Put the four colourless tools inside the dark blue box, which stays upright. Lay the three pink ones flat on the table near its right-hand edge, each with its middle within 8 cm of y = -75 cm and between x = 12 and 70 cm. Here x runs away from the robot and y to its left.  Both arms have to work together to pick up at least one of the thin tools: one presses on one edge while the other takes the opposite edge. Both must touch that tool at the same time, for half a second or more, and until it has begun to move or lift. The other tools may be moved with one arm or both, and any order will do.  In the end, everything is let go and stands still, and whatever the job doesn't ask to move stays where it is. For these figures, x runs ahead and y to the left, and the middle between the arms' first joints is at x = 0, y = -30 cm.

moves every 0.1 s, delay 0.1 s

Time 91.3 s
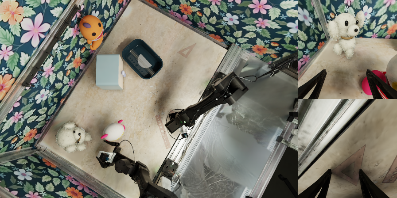C584 R541770248500600501403500476063 L431746207412529538541503591092

R501507502
R501492502
R500477501
R500477500
R498479499
R500484499
R500486500
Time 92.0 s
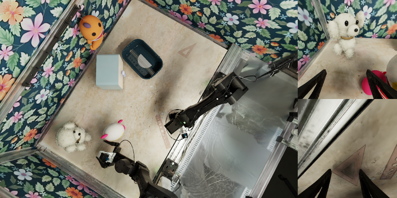C584 R541768249501600503403502476063 L431746207412529538541503591092

R498487498
R497487497
R497488497498500502500
R498490498
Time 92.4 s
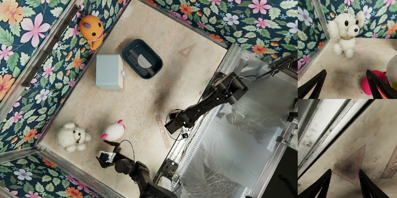C584 R541766248501600503403502476063 L431746207412529538541503591092

R499484504499501501500
R500478510499502500500
R500481523500506500500
R501488535500509500500
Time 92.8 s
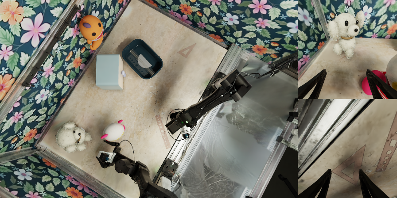C584 R541760250499600501403499478063 L431746207412529538541503591092

R502498545501511498500
R506505549502510497500
R507507548501509497500
R506506546501508498500
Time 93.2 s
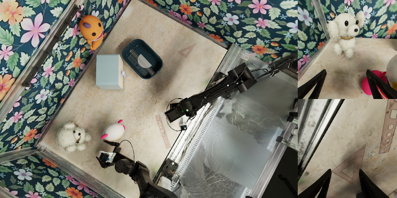C584 R540758264499600501400499492063 L431746207412529538541503591092

R505506546500508499500
R504506546500508499500
R505506544500508498500
R504506543500507498500
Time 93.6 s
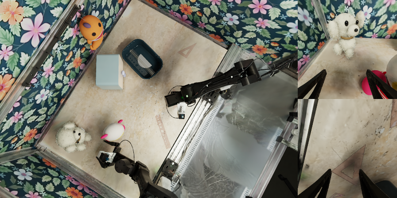C584 R541758279499600501400499506063 L431746207412529538541503591092

R505506543500507498500
R507507543500507498500
R507506543499507498500
R507506543499506498500
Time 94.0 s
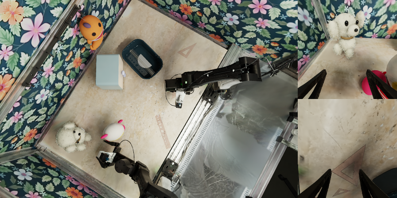C584 R541758293499600502402498518063 L431746207412529538541503591092

R506506542499506498500
R507506541499506498500
R506506541499506499500
R504506540499506499500
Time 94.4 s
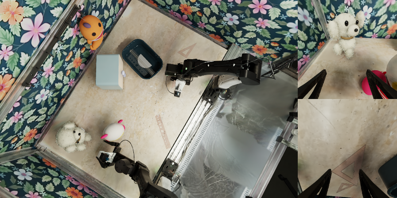C584 R543758308499600502405498530063 L431746207412529538541503591092

R501506541498506499500
R499506542498506499500
R499506542498506499500
R499507541498506500500
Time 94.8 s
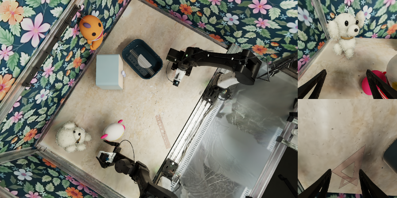C584 R544758322500600503409499541063 L431746207412529538541503591092

R499507542498507500500
R499507541498507500500
R499507542498508500500
R500507542498508500500
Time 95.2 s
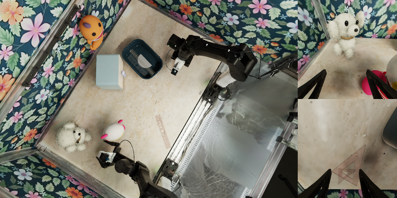C584 R544757336500600503414499551063 L431746207412529538541503591092

R500508541498508500500
R501508541497508500500
R502509541497508500500
R503509540497508499500
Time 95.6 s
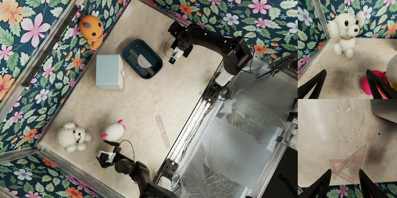C584 R544757351499600504420497560063 L431746207412529538541503591092

R504510539496508499500
R504510537496508499500
R504510524496506499500
R505513520495506499500
